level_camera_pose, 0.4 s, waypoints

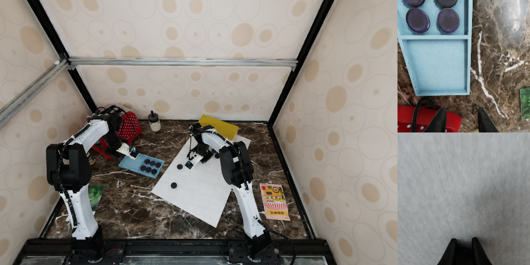R 33 828 537, -2 100 3, -73 -4 68, 20. L -377 750 506, 0 100 -2, -32 -2 -95, 36. Camera 845, 1 74 67, 100 -2 0
R508707384498600503427496568020 L406687376500600498468498405036

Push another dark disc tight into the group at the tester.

R519708392500600500441501580019
